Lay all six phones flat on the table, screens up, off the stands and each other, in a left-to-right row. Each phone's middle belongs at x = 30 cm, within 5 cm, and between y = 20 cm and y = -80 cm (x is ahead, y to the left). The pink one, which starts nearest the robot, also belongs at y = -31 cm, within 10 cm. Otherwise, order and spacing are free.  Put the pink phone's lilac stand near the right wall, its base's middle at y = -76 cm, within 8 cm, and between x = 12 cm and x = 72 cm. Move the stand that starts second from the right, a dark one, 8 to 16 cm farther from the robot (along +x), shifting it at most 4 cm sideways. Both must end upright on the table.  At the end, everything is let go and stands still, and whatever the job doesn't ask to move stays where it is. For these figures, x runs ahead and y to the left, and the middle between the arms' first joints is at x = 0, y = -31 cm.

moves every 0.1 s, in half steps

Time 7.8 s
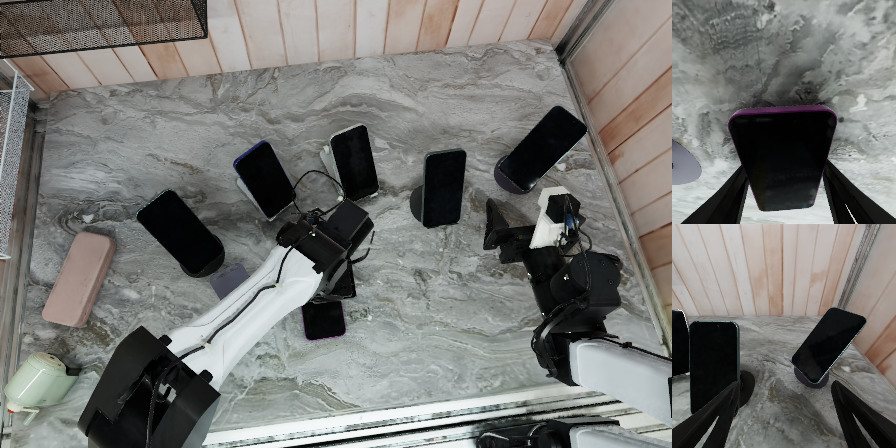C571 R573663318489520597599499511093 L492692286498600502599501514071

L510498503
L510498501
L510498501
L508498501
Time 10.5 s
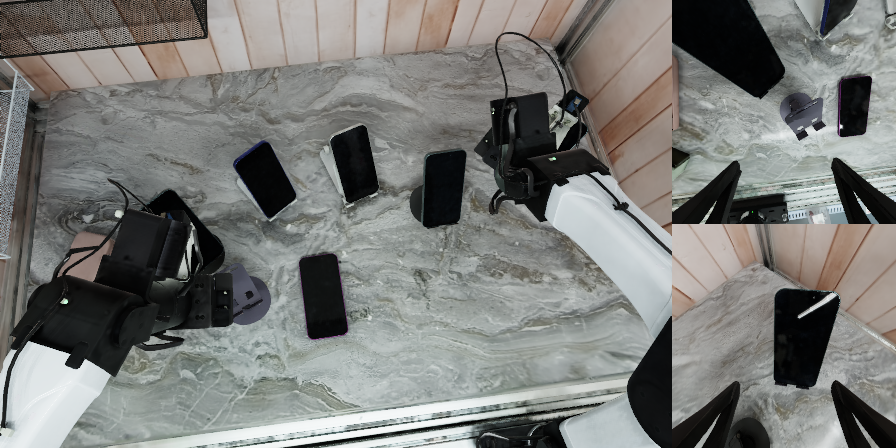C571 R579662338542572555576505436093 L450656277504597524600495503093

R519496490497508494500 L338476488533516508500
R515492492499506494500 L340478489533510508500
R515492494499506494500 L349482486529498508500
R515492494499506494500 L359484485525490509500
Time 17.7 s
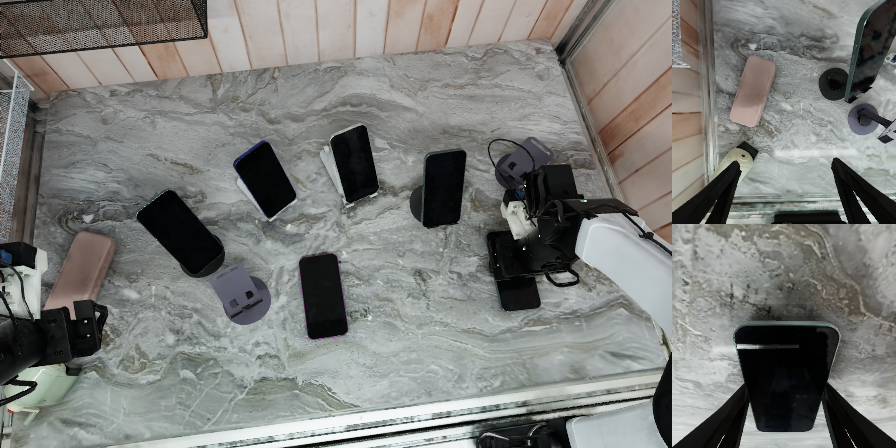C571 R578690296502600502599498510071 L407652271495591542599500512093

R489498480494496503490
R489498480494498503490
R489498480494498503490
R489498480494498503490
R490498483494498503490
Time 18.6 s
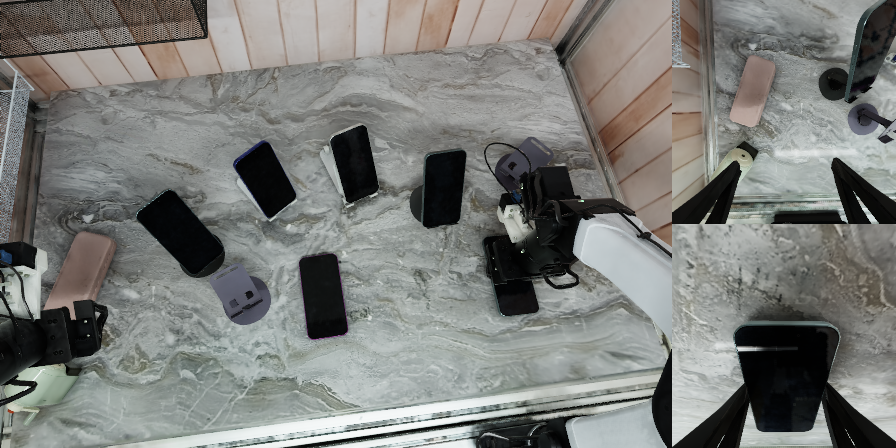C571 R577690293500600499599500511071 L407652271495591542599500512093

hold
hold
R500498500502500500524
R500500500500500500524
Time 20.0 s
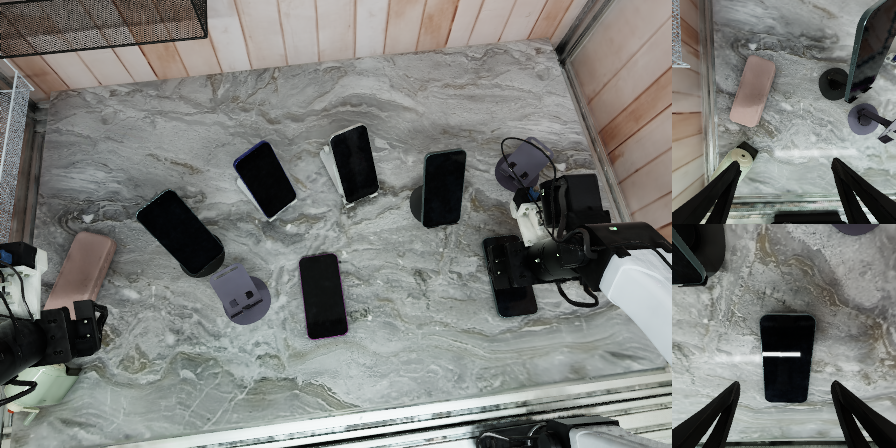C571 R575678294498598522599499513093 L407652271495591542599500512093

R416388612612506519500
R409366637630510525500
R407364625626508527500
R408364601617506530500
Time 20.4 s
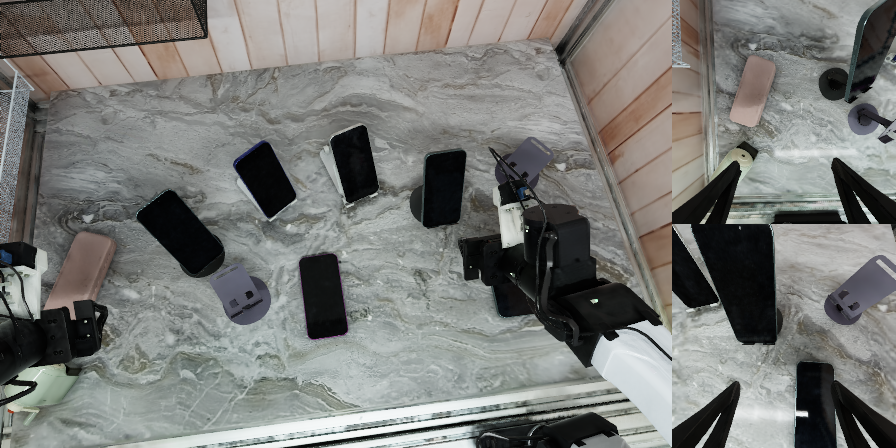C571 R559667304487575565598501518093 L407652271495591542599500512093

R414422569580500521500
R423472548550498515500
R448490554529502510500
R470494561517508506500
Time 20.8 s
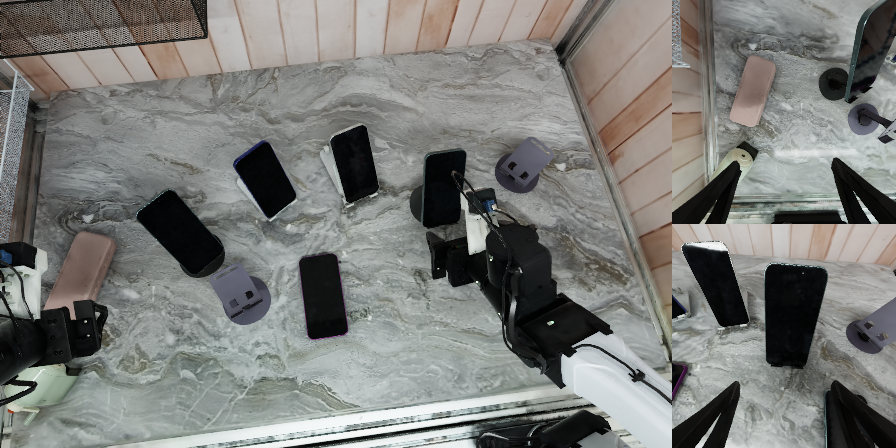C571 R548669307481563575597500524093 L407652271495591542599500512093

R488474557517512508500
R489454551521510509500
R490444545525508511500
R491450539523508511500
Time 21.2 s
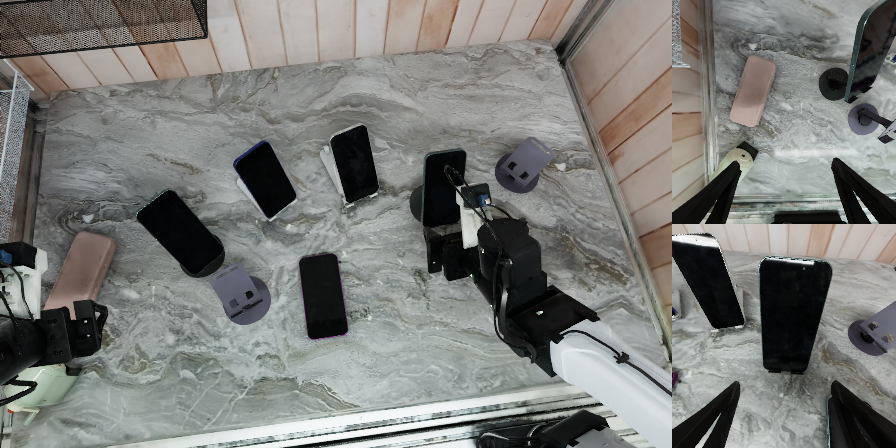C571 R548670310483563576597499523093 L407652271495591542599500512093

R491454537521508511500
R493456535519508509500
R494462531517506508500
R493472521513504506500
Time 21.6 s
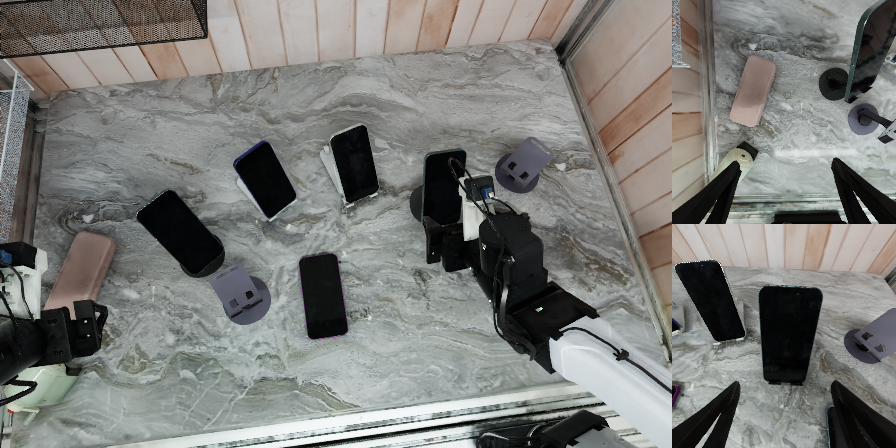C571 R548667313483558579598500521093 L407652271495591542599500512093

R494484511507502505500
R497492506
R500496502
hold
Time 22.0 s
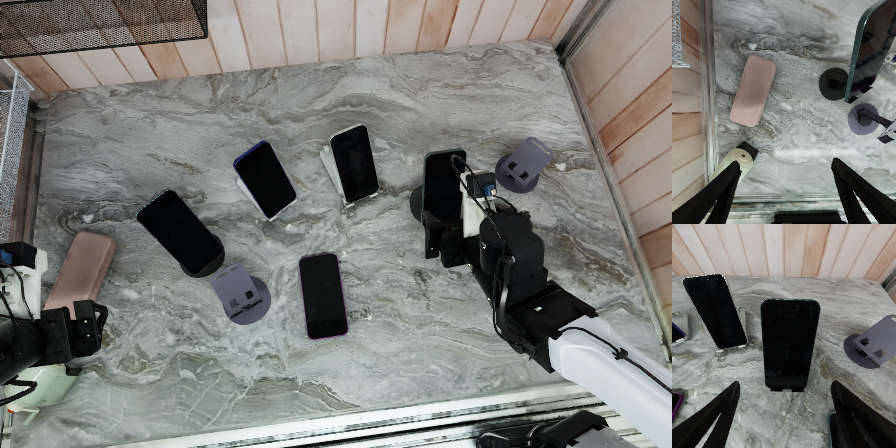C571 R547665314483555582598502519093 L407652271495591542599500512093

hold
hold
R499506508498502498500
R498508516496504497500
R497514526494506497500
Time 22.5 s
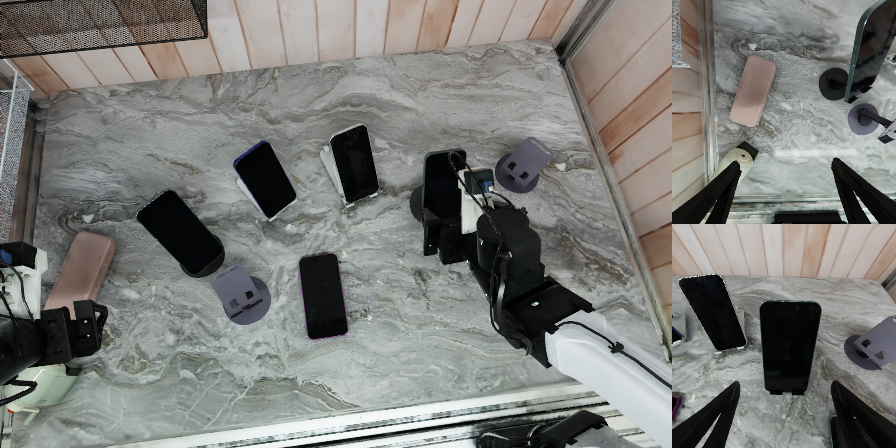C571 R546665316484556581598502519093 L407652271495591542599500512093

R496516530494508497500
R498518530494506497500
R498518530494506497500
R500516528494504497500
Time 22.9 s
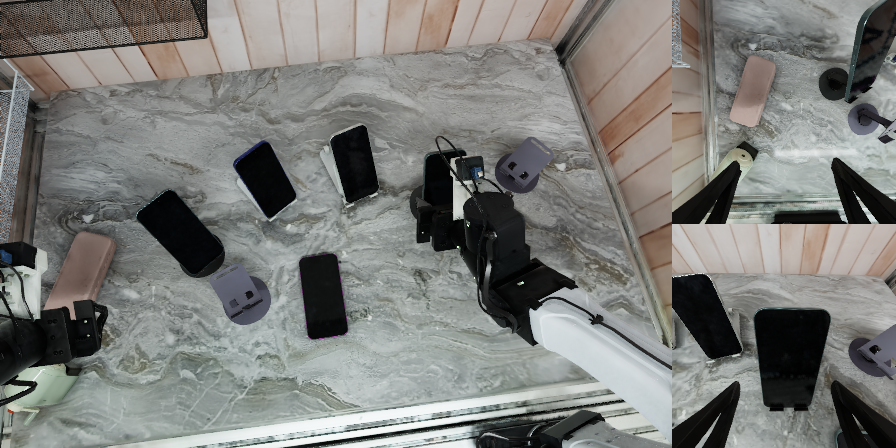C571 R545668321486558580599501516093 L407652271495591542599500512093

R502514529494504497500
R503514523494504497500
R504516519494504497500
R508518515494504497500
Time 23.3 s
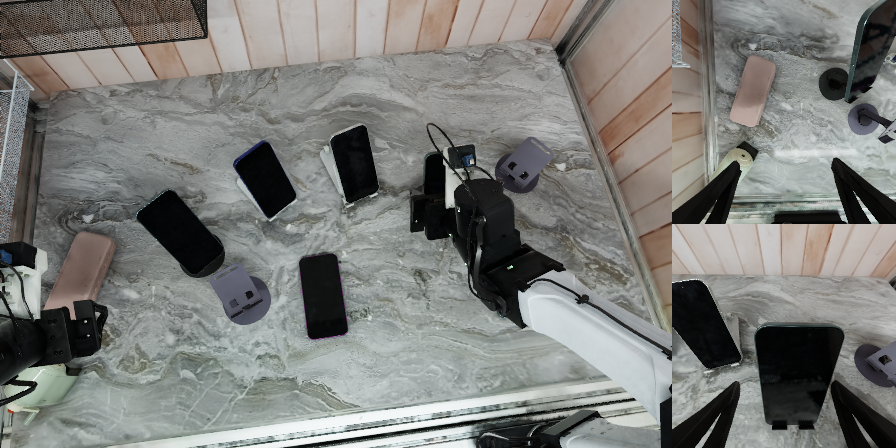C571 R543668326486559580599501516093 L407652271495591542599500512093

R510518513494504497500
R513516508494504497500
R512512504496504497500
R510510499
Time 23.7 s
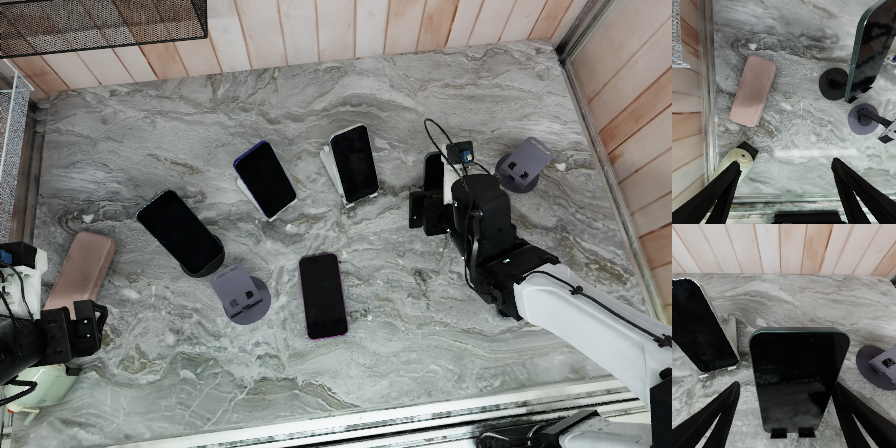C571 R543669327487559580599501515093 L407652271495591542599500512093

R510510497
R510510497
R510510497
R510508497
R508508497
R506508497
R503508496
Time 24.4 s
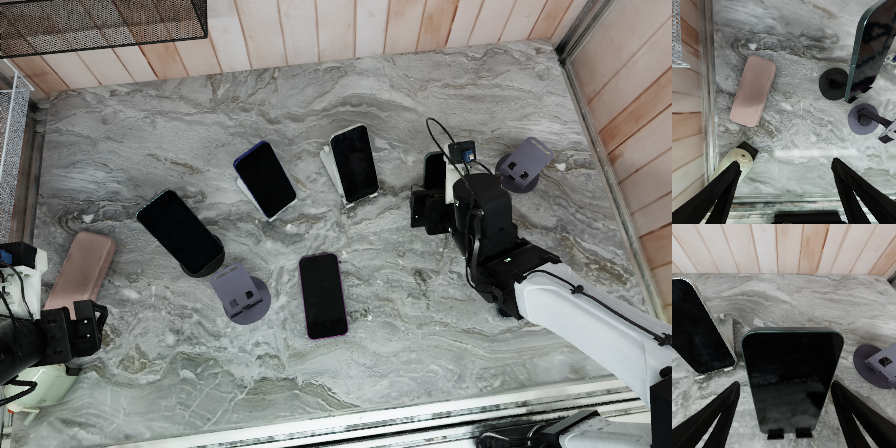C571 R544670328489559580599500514093 L407652271495591542599500512093

R503508496
R503506496
R501504496
hold
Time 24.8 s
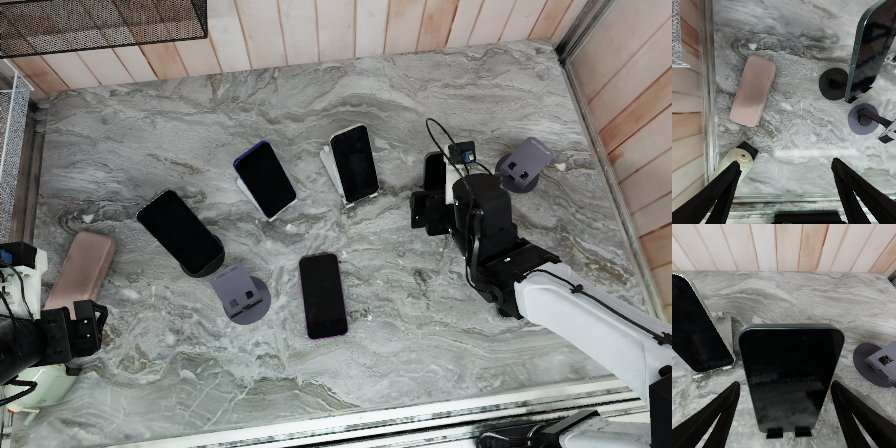C571 R544670327489560579599500514093 L407652271495591542599500512093

hold
hold
R500502498500500500460
R500502498500500500460
R500502498500500500472
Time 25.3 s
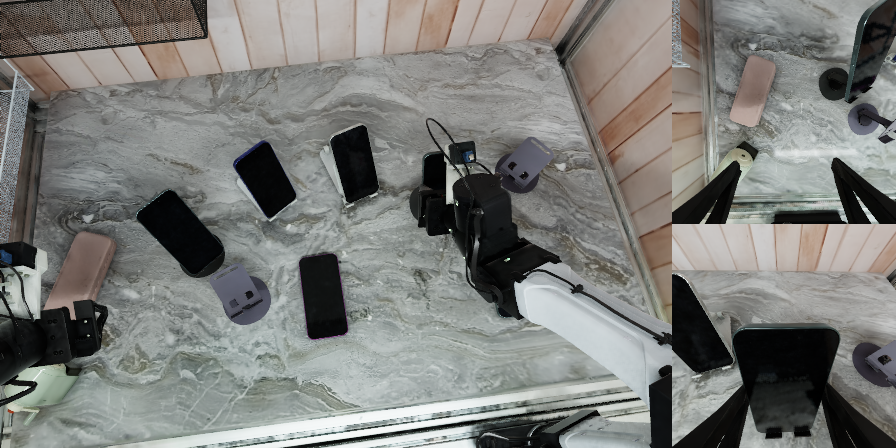C571 R545670327489560579599500513071 L407652271495591542599500512093

R498502498500498500476
R498500498500498500476
R498500498500498500476
R495476509508500503490
R491452521517500506490
R492436527521502509490
R492420533525502511490
R493388537532502514490
R493358539538502517490
R497394490508502513490
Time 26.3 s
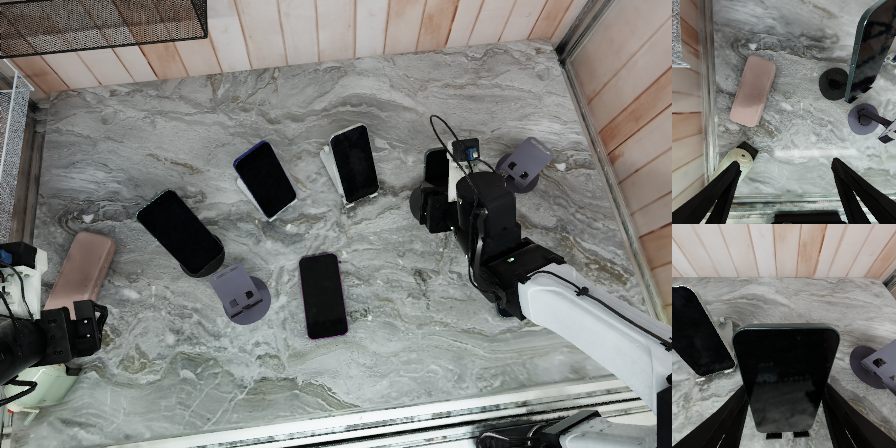C571 R545668328489558580599501513071 L407652271495591542599500512093

R503444436473500506490
R510508382437498500490
R512556350416496495490
R510574336406494494490
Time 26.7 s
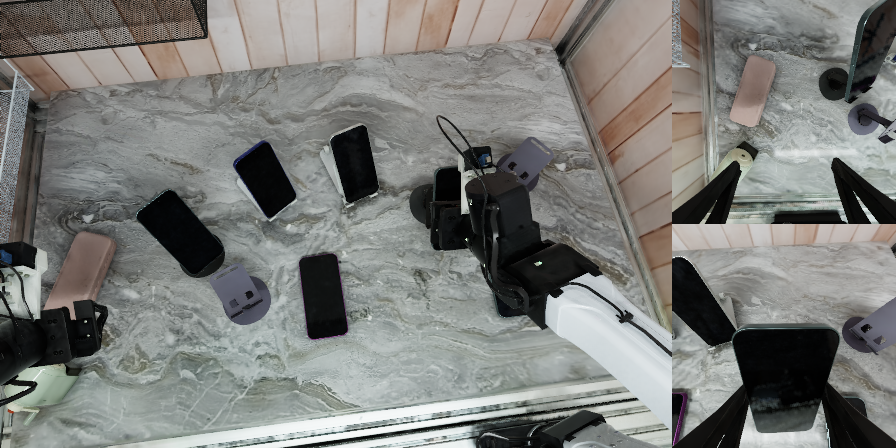C571 R548667313490577563599503511071 L407652271495591542599500512093

R507570327404492495490
R501550353418494497490
R496538380430494499490
R491546416440496494490
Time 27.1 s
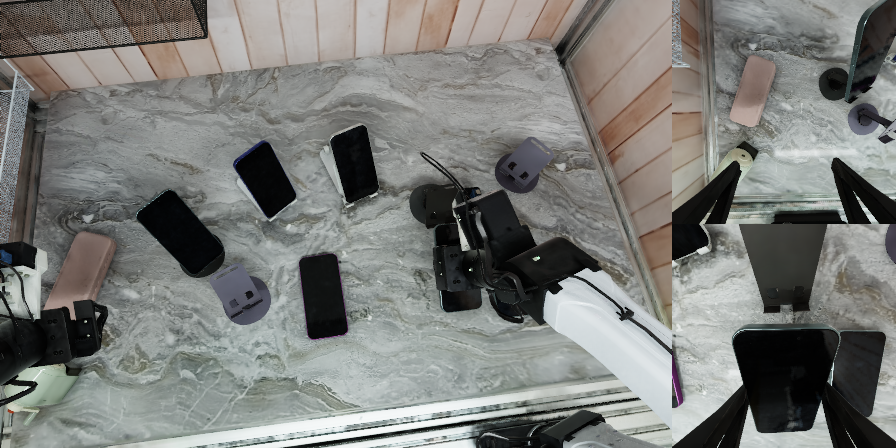C571 R550676294492595531599504511071 L407652271495591542599500512093

R492560440447496491490
R493562463457498490490
R493556475465498489490
R492536487475498493490
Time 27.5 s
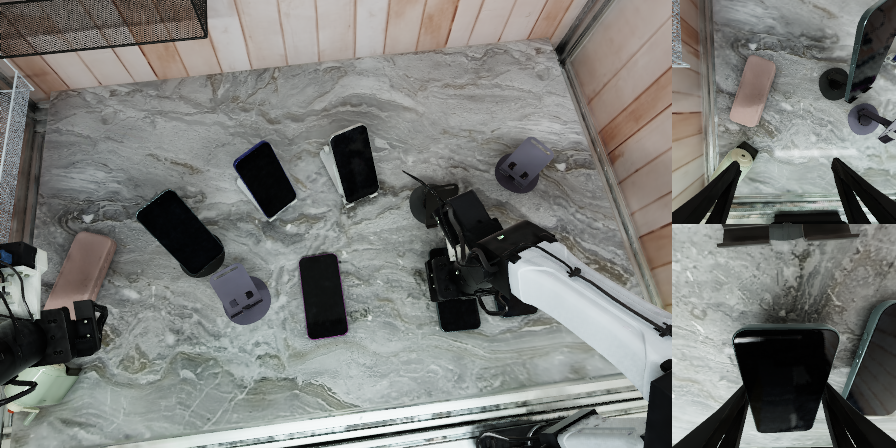C571 R550689287500600505599500511071 L407652271495591542599500512093

R491520493482498496490
R491502495490498499490
R491494493494498501490
R491490493494498501490
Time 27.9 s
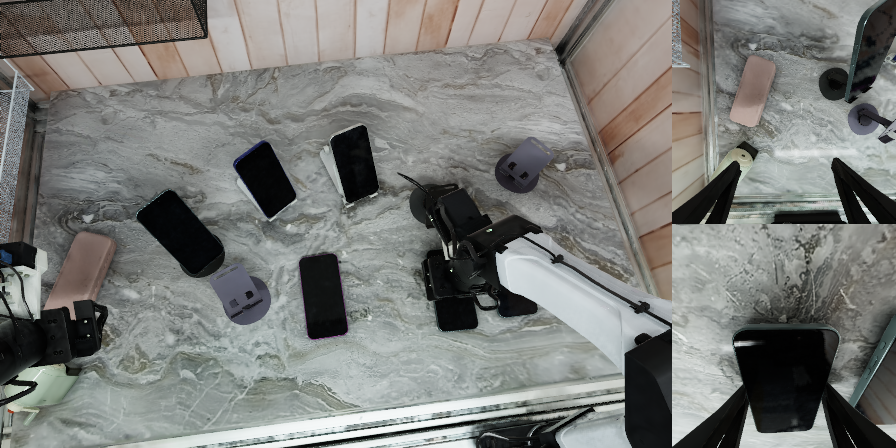C571 R550691288501600502599499511071 L407652271495591542599500512093

R491490493494498501490
R491490493494498501490
R493492493494498501490
R495494491494498499490
R499498490
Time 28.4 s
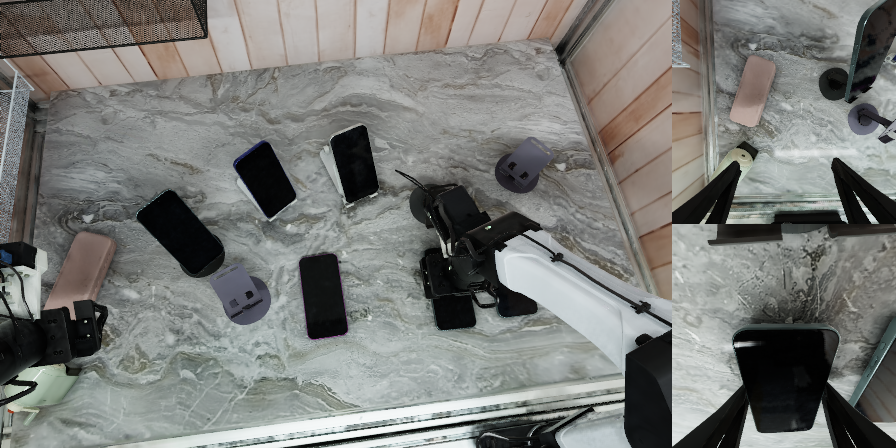C571 R549690288500600502599500511071 L407652271495591542599500512093

R501500490
R501500494
hold
hold
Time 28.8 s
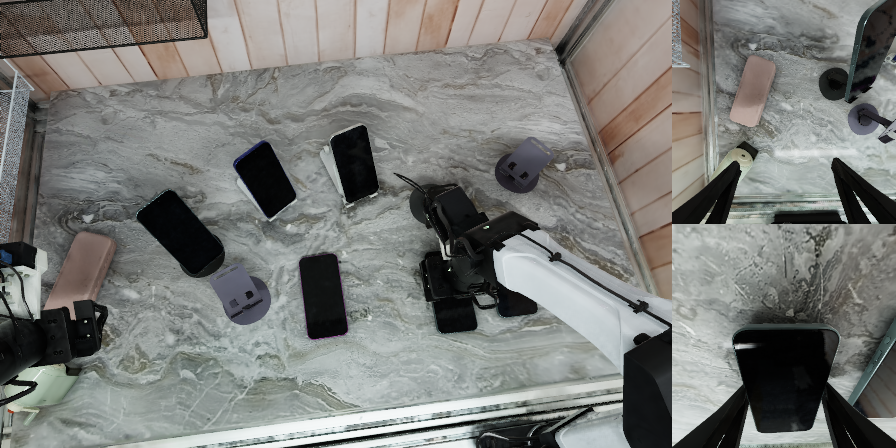C571 R549690286501600499599499512071 L407652271495591542599500512093

hold
hold
R500500502502500500524
R500500502502500500524
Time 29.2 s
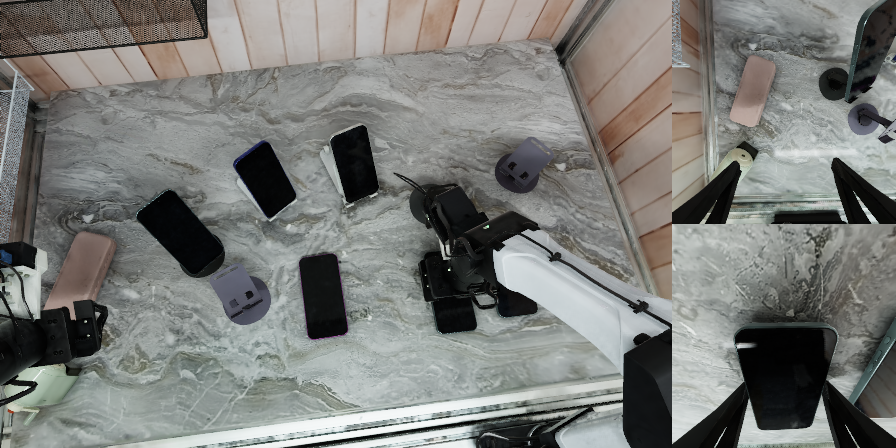C571 R549690287501600499599499512083 L407652271495591542599500512093

R500500502502500500519
hold
hold
hold
R500490502506500503500
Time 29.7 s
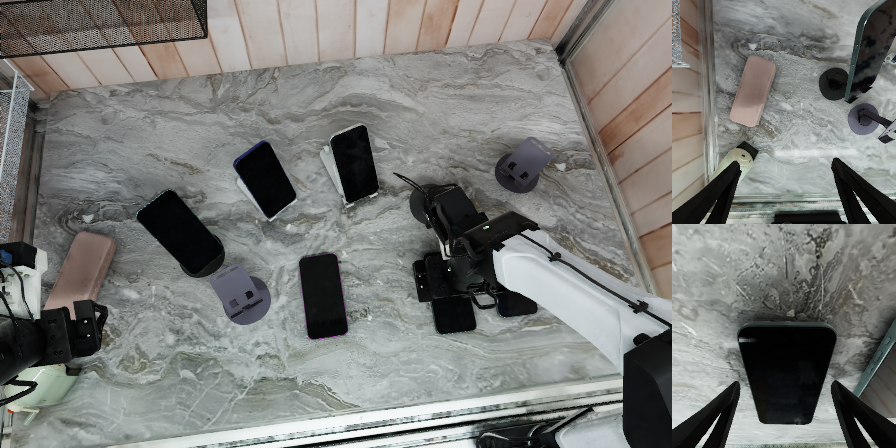C571 R549690287501600499599499512093 L407652271495591542599500512093

R500478502509500505500
R500454500517500510500
R500432500524500513500
R497414534550498515500
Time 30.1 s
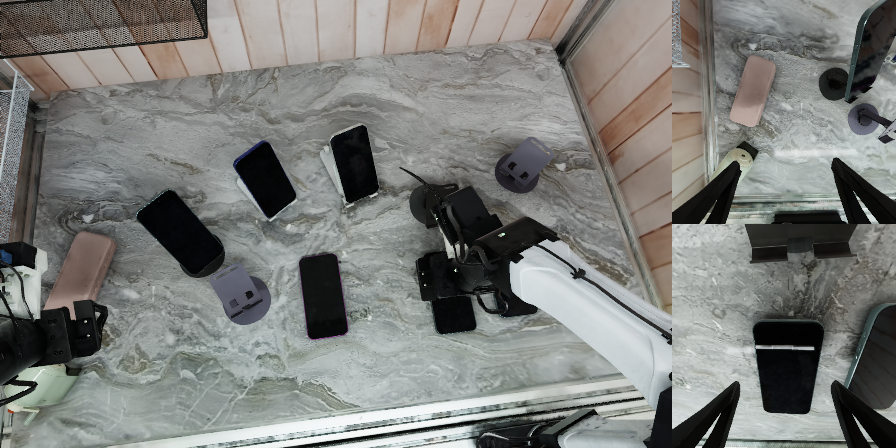C571 R548683288496599509599503512093 L407652271495591542599500512093

R493408568570498517500
R486402603593498516500
R482394633607500516500
R486406621601500512500
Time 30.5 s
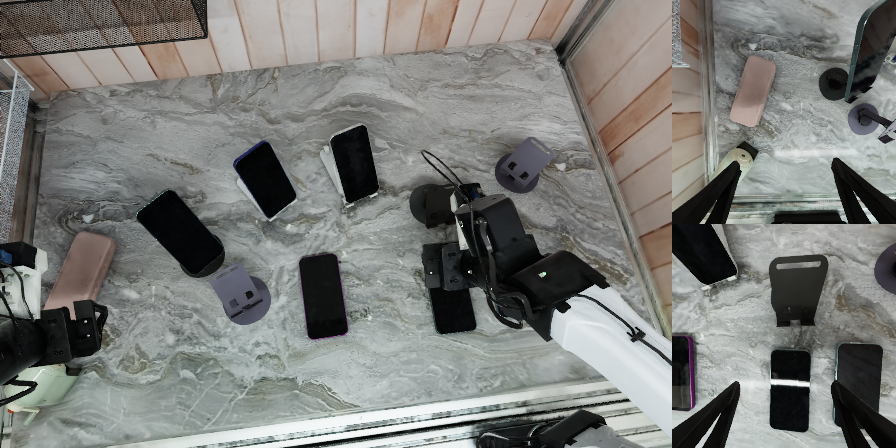C571 R547672297488590541599507514093 L407652271495591542599500512093

R492414602591500510500
R500454577562502502500
R505488565539504497500
R504500563523504497500
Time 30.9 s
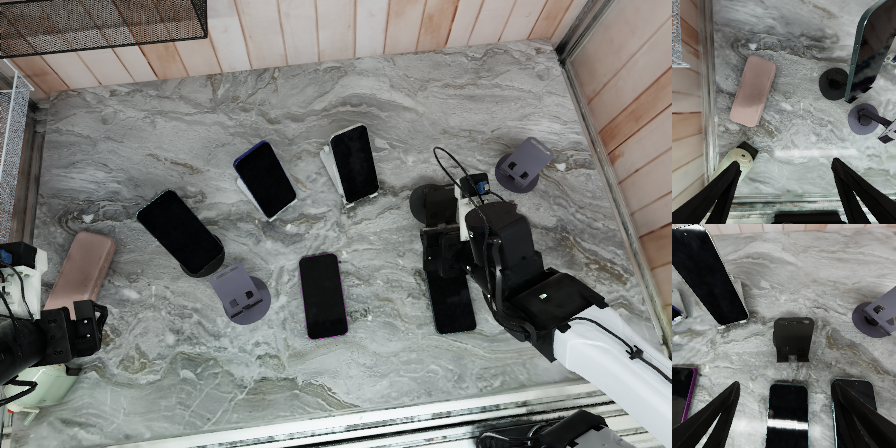C571 R546668308485574566599505516093 L407652271495591542599500512093

R505510555513504496500
R505498541510504497500
R505480537514504500500
R503468535516504500500
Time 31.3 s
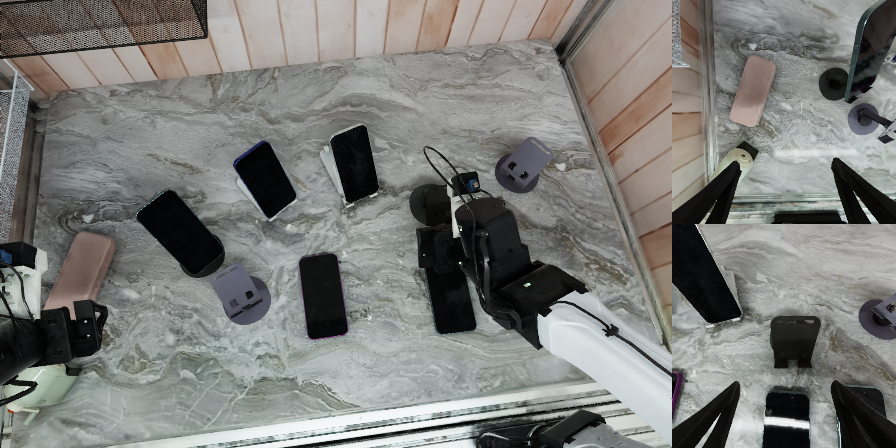C571 R546673309487575564599503516093 L407652271495591542599500512093

R504468533516504500500
R506472531516504500500
R504476529514504500500
R505478525512502502500
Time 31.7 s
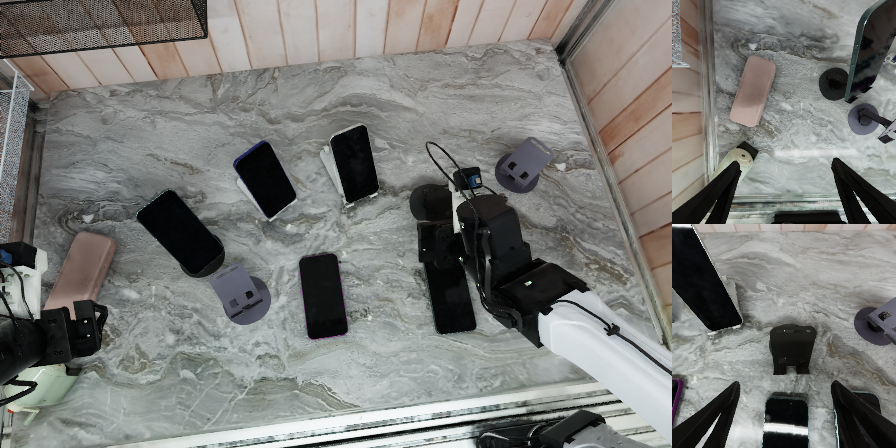C571 R546670312488573567599503515093 L407652271495591542599500512093

R504484517508502501500
R501492508
hold
hold
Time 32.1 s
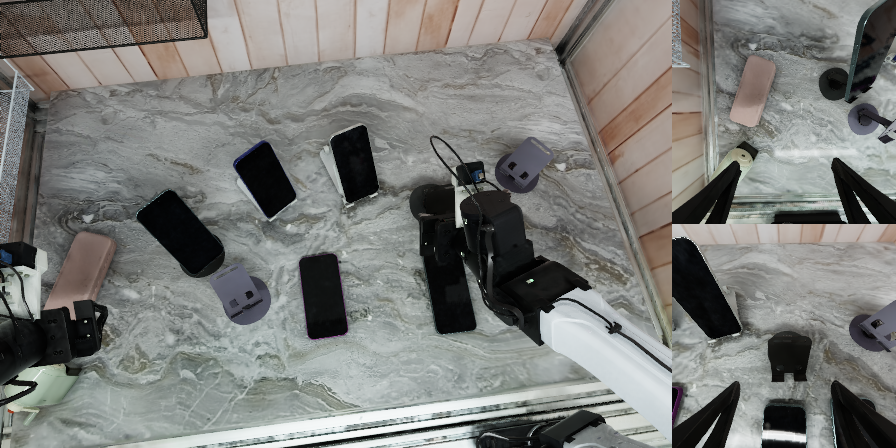C571 R546669314488571570599503514093 L407652271495591542599500512093

hold
hold
R498512512496502497500
R500520528494504497500
R498530542490504497500
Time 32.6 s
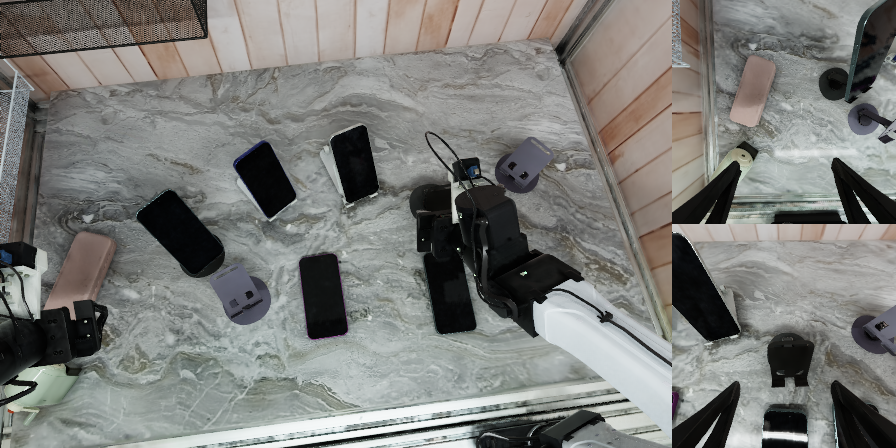C571 R546671316489572568599502514093 L407652271495591542599500512093

R502534549490506497500
R502528545492504497500
R499526536494504497500
R501520526
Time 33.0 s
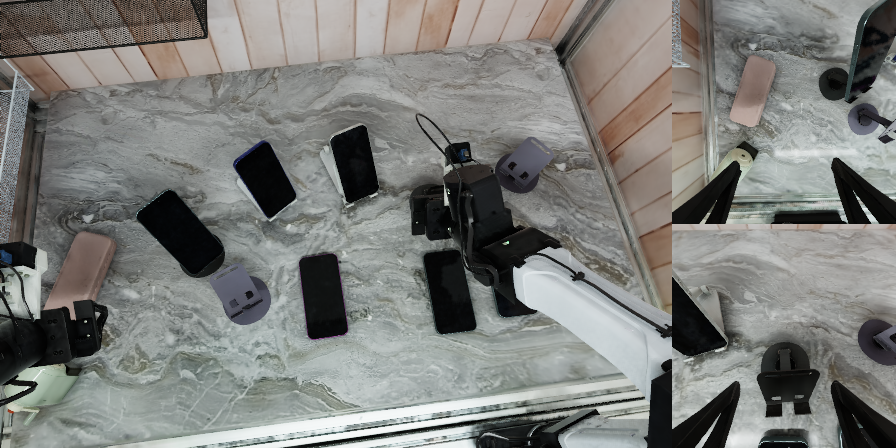C571 R545676324493575566599500511093 L407652271495591542599500512093

R501516520496502499500
R504510513
R503504506
R502504500
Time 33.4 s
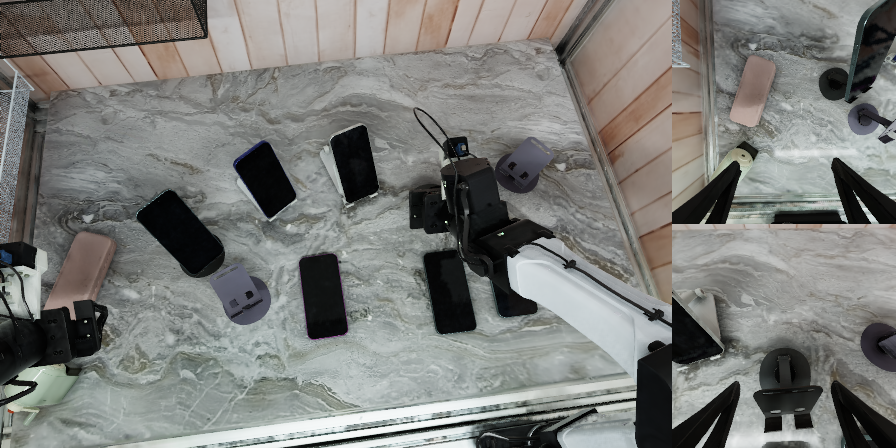C571 R545676326493575566599500510093 L407652271495591542599500512093

R503506496
R503506496
R503506496
R503506496
R503506496
R503506496
R501506496
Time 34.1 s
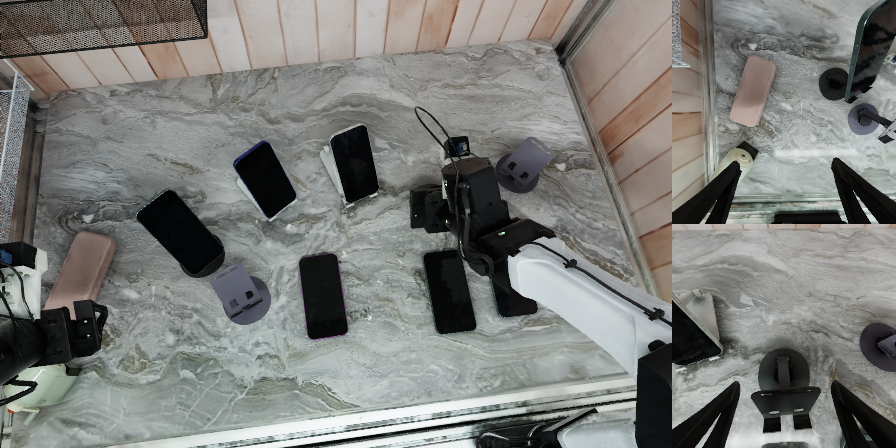C571 R546677326493575566599500510093 L407652271495591542599500512093

R499506496
R499504496
R501502496
R501502496
hold
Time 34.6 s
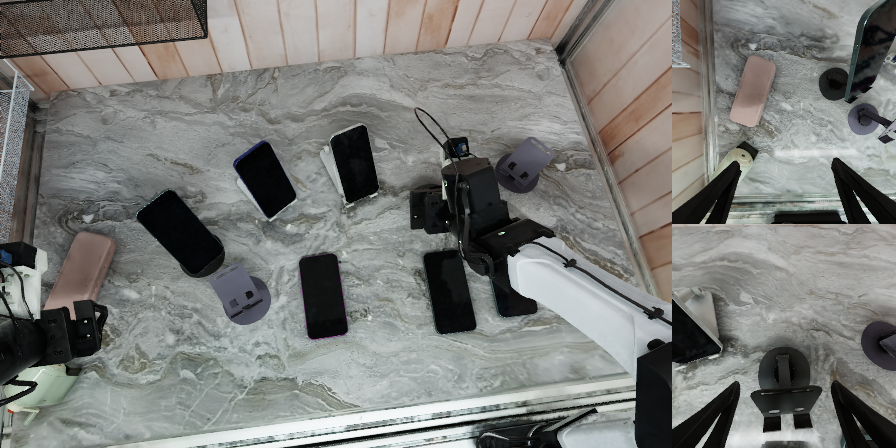C571 R546677326493576565599500510093 L407652271495591542599500512093

hold
hold
R500500500500500500460
R500500500500500500460
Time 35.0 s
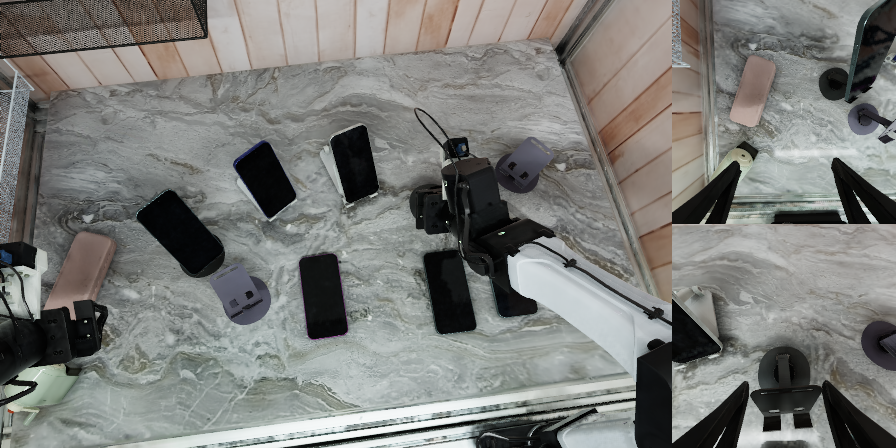C571 R546677326493576565599500510075 L407652271495591542599500512093

R500500500500500500460
R500500500500500500476
R500500500500500500477
R500500500500500500477
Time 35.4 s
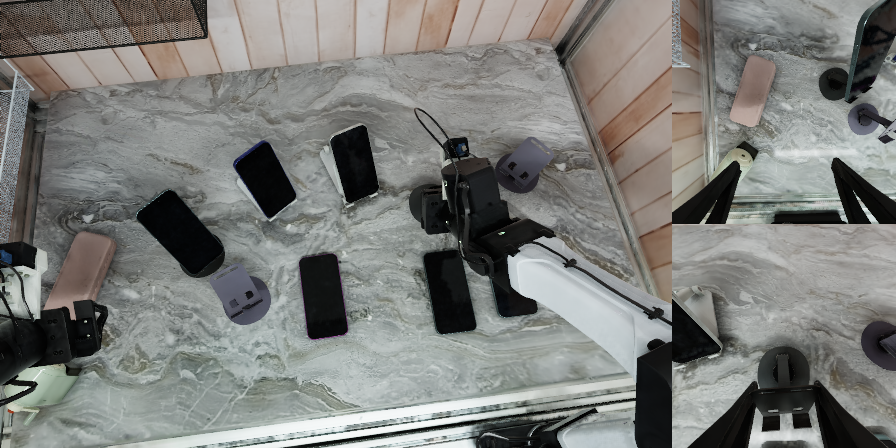C571 R546677326493576565599500510057 L407652271495591542599500512093

R499482504
R499464506504500501490
R494454548502500500490
R488444589
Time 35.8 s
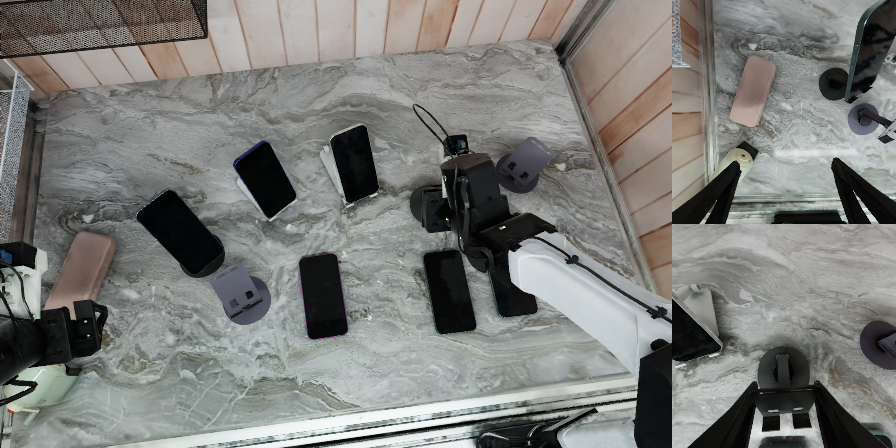C571 R545675328494578563599499511057 L407652271495591542599500512093

R479448640508500503490
R477466658508500503490
R481504627
R486530593
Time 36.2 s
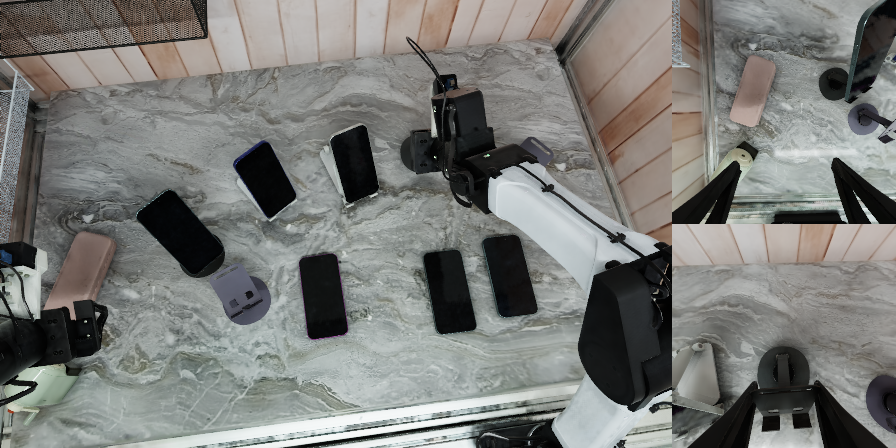C571 R542673351493576565600500510057 L407652271495591542599500512093

R492532543
R495524520500498500490
R496500512
R496498512
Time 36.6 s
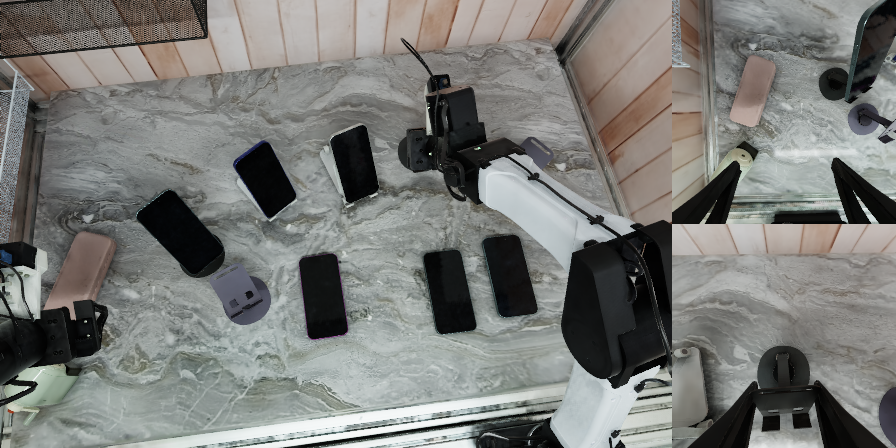C571 R542677354494577563599500510057 L407652271495591542599500512093

R496498512
R496498512
R496500512
R496498512
R497498510
R499498508
R499498506
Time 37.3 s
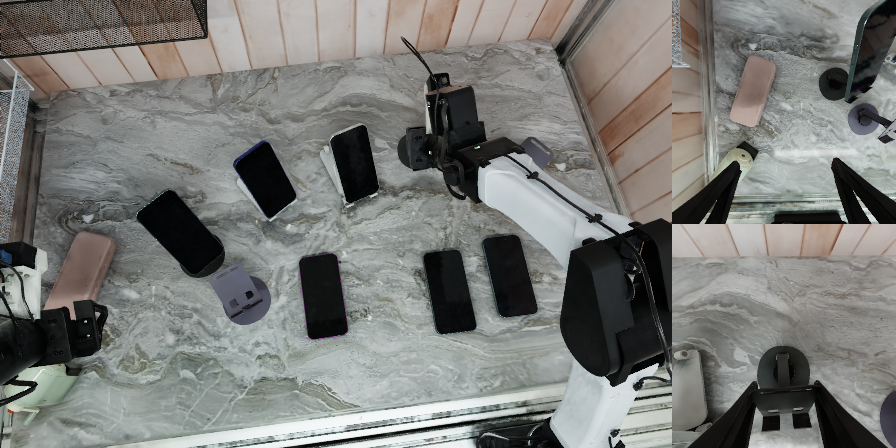C571 R542677355493577564599500511057 L407652271495591542599500512093

R499498504
hold
hold
hold
hold
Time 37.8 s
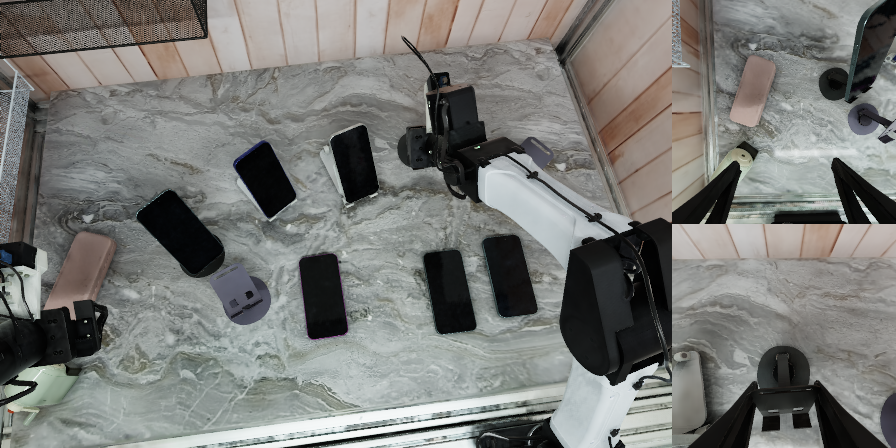C571 R542677355493576564599500511057 L407652271495591542599500512093

R498500500502502500538
R498500500502500500538
R498500500500500500528
R501504496
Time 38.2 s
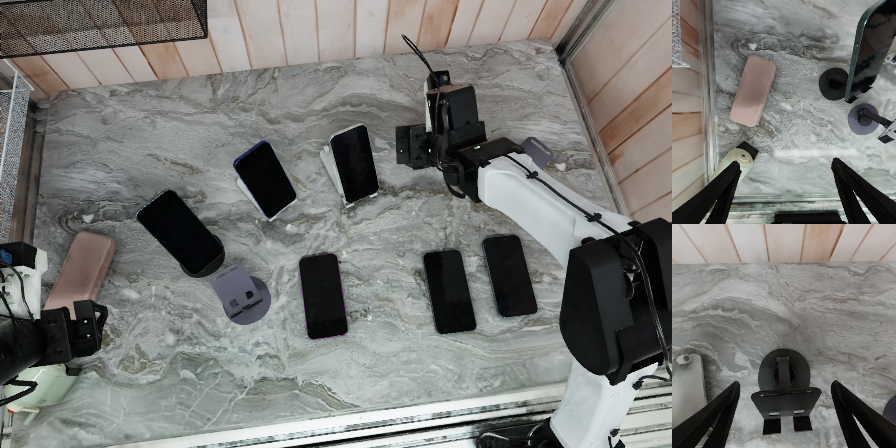C571 R541677356493575565599500511093 L407652271495591542599500512093

R501504494
R501504494
R502496486
R503488480500500500500
R505464464502500500500
R509440451506500503500
